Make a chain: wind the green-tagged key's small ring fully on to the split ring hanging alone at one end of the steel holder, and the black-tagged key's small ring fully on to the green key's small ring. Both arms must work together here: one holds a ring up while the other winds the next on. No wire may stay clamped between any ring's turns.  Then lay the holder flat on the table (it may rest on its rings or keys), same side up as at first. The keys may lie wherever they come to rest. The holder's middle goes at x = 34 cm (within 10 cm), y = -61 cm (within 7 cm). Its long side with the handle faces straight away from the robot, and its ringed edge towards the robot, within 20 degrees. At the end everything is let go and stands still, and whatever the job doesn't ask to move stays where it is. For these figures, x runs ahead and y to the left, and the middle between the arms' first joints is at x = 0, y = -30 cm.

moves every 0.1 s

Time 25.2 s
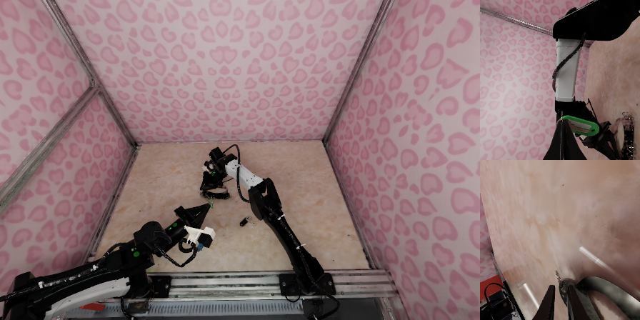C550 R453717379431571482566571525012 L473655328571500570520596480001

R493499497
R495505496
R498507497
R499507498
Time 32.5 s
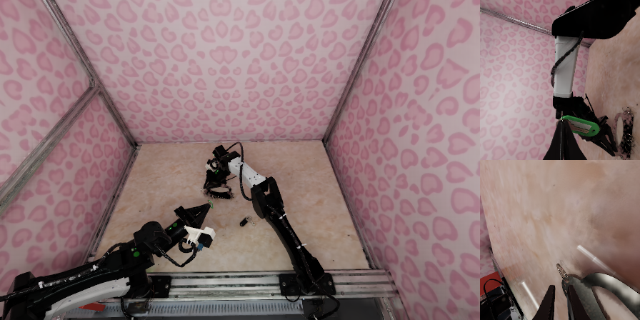C550 R458716380433572481567570525012 L473655328571500570520596480001

hold
hold
hold
hold
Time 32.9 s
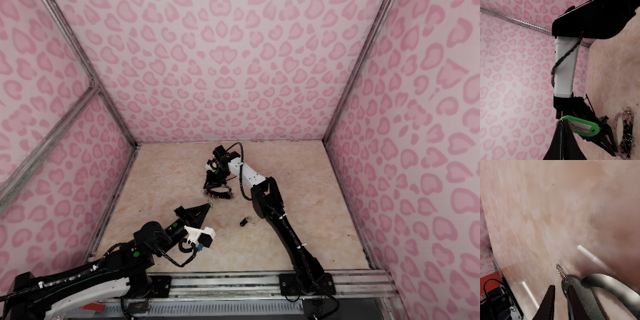C550 R457716380433571481567570525012 L473655328571500570520596480001

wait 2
R499501501
R497503502
R496504503
R495505504
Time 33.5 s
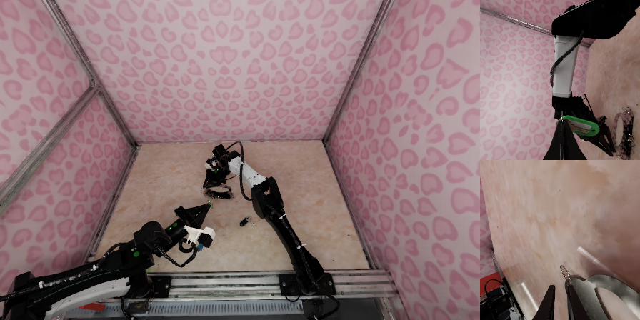C550 R457715381432571482566570527012 L473655328571500570520596480001

R496512502
R498522499496501497500
R499530496494501496500
R498532495494501496500
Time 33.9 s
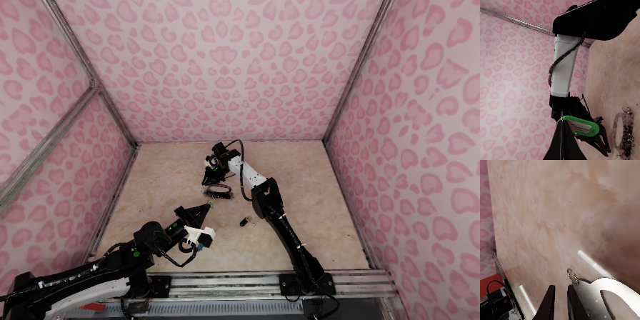C550 R456713383430570485565571529012 L473655328571500570520596480001

R498528496494501496500
R498524496495501497500
R498523496495501497500
R499523495495501497500
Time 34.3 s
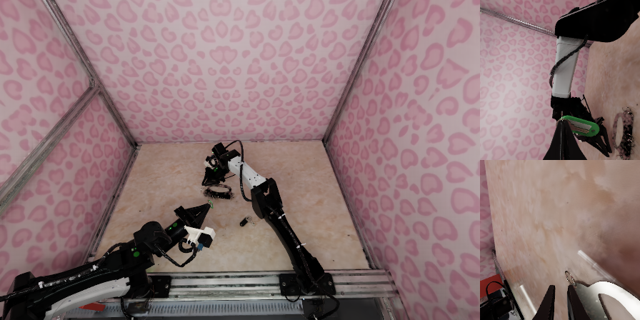C550 R455713383430570485565571528012 L473655328571500570520596480001

R499523495495501497500
R499523495495500497500
R499521495496500497500
R499517495497500498500
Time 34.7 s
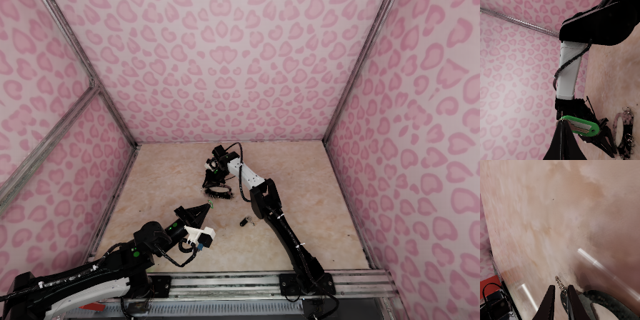C550 R456718382431571482566571525012 L473655328571500570520596480001

R499505496
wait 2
R502499500
R502499500
R503499500
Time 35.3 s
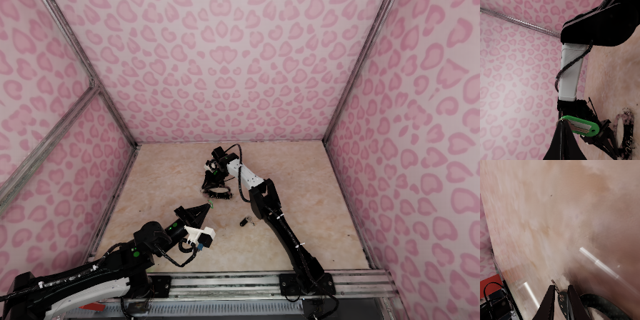C550 R455719382431570481565571525012 L473655328571500570520596480001

R502499500
R502499501
R502499501
R502499501
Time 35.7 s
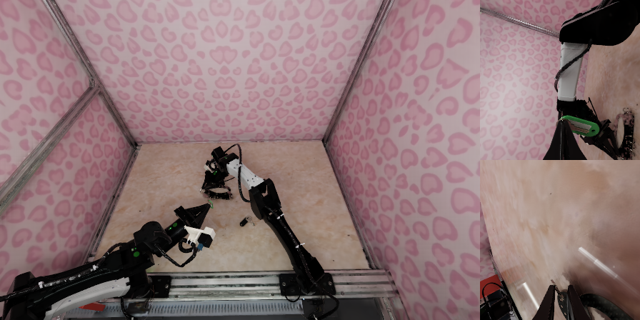C550 R455719381432571482566571525012 L473655328571500570520596480001

R502499501
R502499501
hold
hold
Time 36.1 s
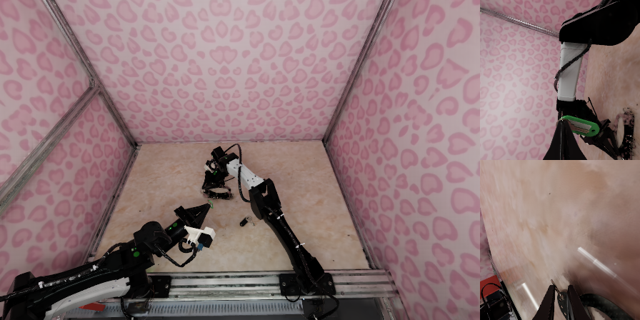C550 R455719381432571482567570525012 L473655328571500570520596480001

hold
R500499500
R499498500
R498498499
R497497499
R496497498
R496497497
R495497496
R495496495
R493496497
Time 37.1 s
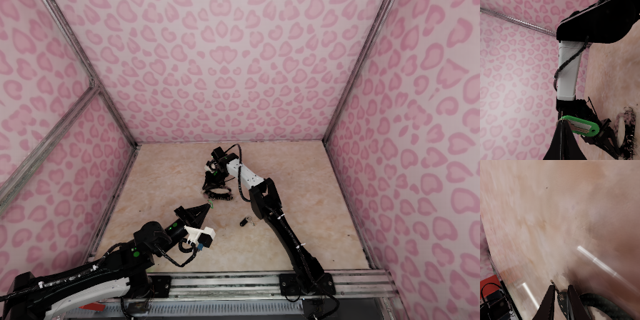C550 R456719380433572481568569524012 L473655328571500570520596480001

R493496498
R493496500
R493496500
R493496500
R493496500
R493496500
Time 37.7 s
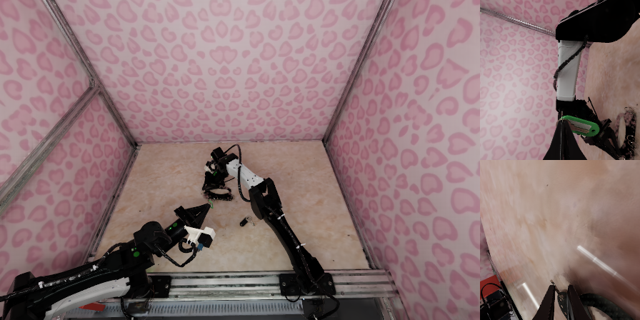C550 R455719380433572482568569524012 L473655328571500570520596480001

R494496500
R496496501
R498497502
R499497502
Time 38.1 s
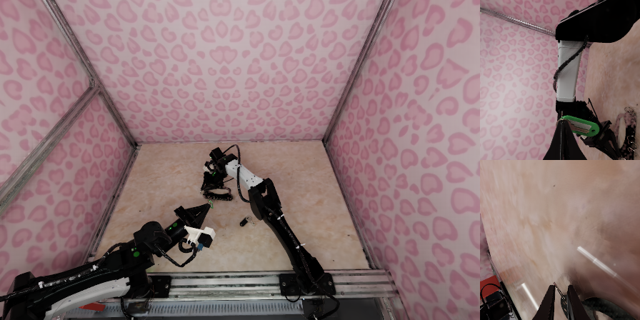C550 R454719380433572482568569525012 L473655328571500570520596480001

R500498501
R500498501
R500498500
R500497500
R500497500
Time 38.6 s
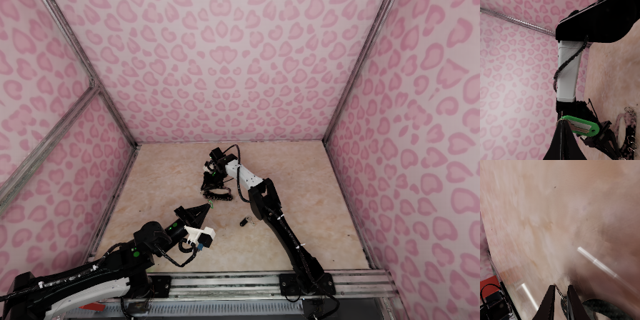C550 R454719380433572482567570525012 L473655328571500570520596480001

R500498500
R500498501
R501498501
hold
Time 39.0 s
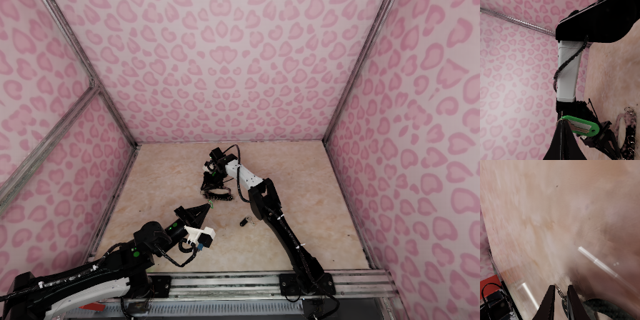C550 R454719380432571482567570525012 L473655328571500570520596480001

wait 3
R500499500500500500495
R500498499500500500495
R500498499500500500494
R501498499500500500495
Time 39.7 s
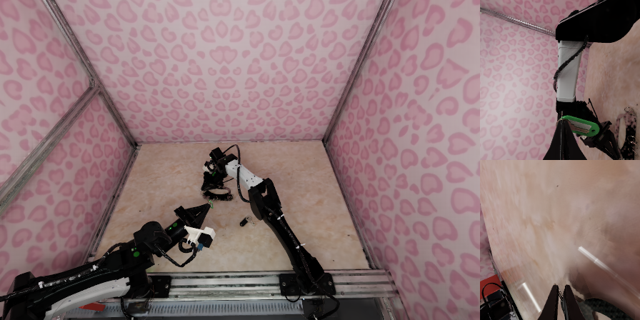C550 R454719380432571482567570525006 L473655328571500570520596480001

R501498499500500500495
R501498499500500499495
R501497499500500500495
R501498499500500500504
R501497500
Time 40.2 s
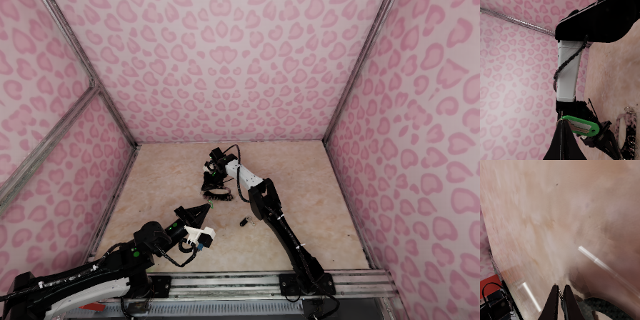C550 R454719379432571481567570525006 L473655328571500570520596480001

R500498499
hold
hold
hold
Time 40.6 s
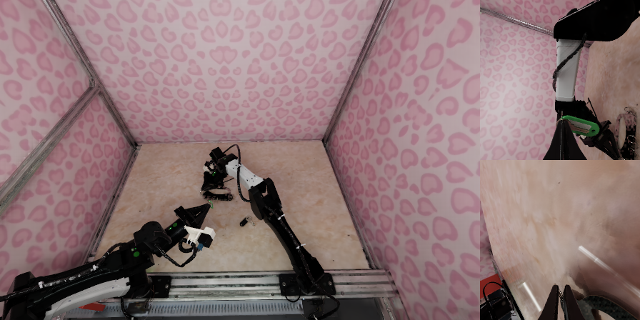C550 R454718379432571481567570525006 L473655328571500570520596480001

hold
hold
hold
R500499501506502496500
R500498500512504493500
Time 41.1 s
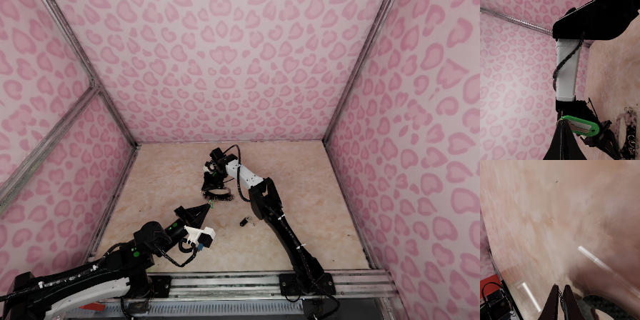C550 R454718379432571482567570525006 L473655328571500570520596480001

R500496502518506490500
R496493504523507489500
R492495507526507488500
R494499509526508488500
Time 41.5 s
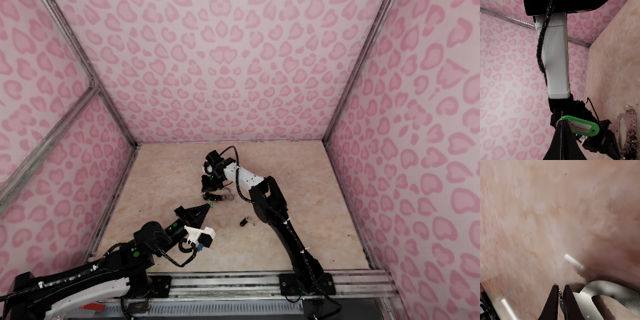C550 R455716376439579496574558532006 L473655328571500570520596480001

R496501512525509487500
R499501513525510487500
R500499514526510487500
R500498513526510488500
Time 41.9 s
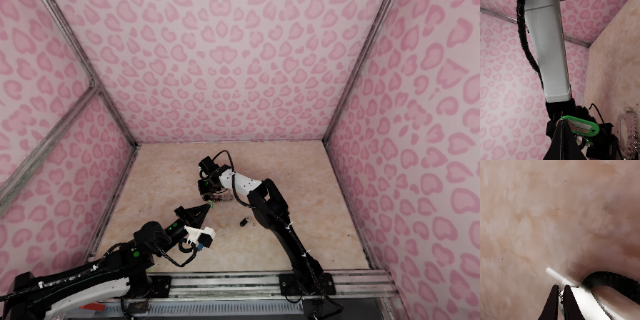C550 R455717375451585518583539540006 L473655328571500570520596480001

R499496513527510488500
R499496514527511488500
R500496514527511488500
R501496513527511488500
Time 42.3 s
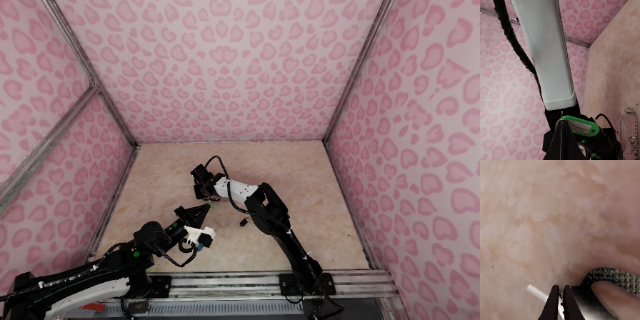C550 R454717375460584536587523543006 L473655328571500570520596480001

R503497512527511487500
R504497512527512487500
R505497512521510490500
R506498512514508493500
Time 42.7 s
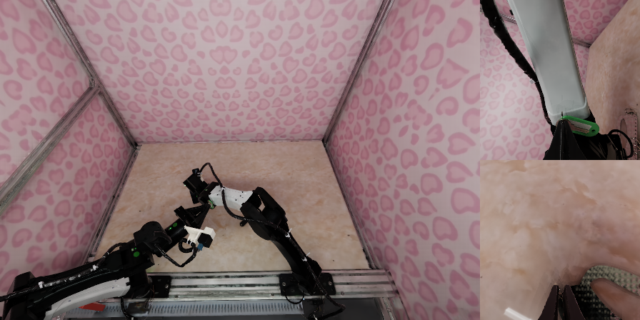C550 R453716375471578556592505540006 L473655328571500570520596480001

R507499512509506495500
R505499512507505497500
R504499510506504497500
R503500509506504498500
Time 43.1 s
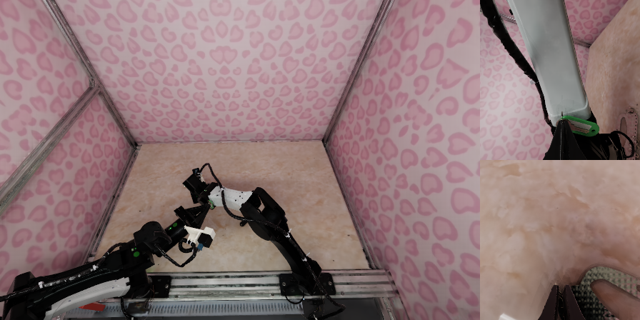C550 R454716376474576559592502538006 L473655328571500570520596480001

R502500508505503498500
R501502506504502498500
R500504503
R500505501
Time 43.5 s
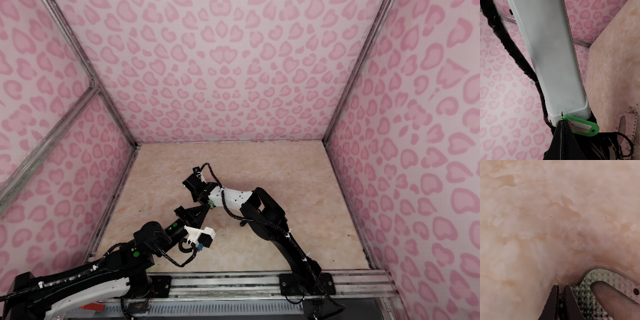C550 R455714378476574563593499536006 L473655328571500570520596480001

R499506499
R498507498
R498506498
R498505498
